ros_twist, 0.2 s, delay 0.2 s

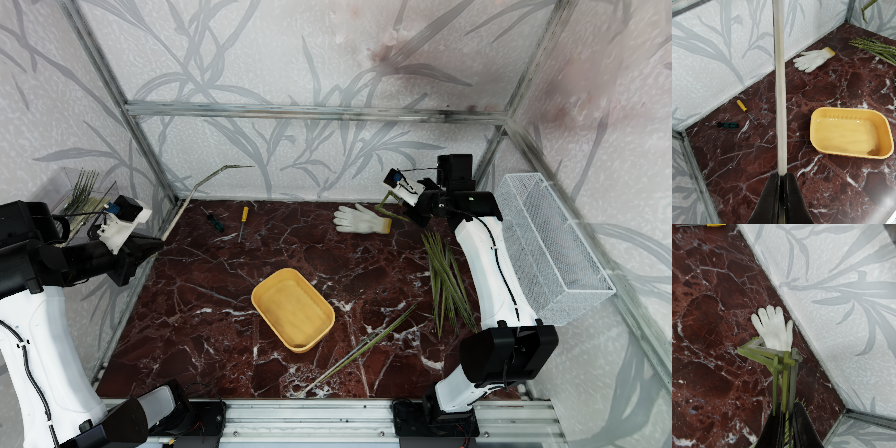R 433 -229 337, 67 35 -65, 72 -52 46, 6. L 245 302 398, 70 -46 -55, -62 -77 -14, 6. Camera -109 -39 895, 64 -2 -77, 0 -100 3

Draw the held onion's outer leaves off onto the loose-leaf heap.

right_twist: {linear: {x: 0.109, y: -0.237, z: -0.026}, angular: {x: -0.22, y: 0.15, z: -1.17}}
right_gripper: {position: 0.004}
left_twist: {linear: {x: -0.007, y: 0.193, z: 0.047}, angular: {x: 0.32, y: 0.07, z: 0.70}}
left_gripper: {position: 0.003}
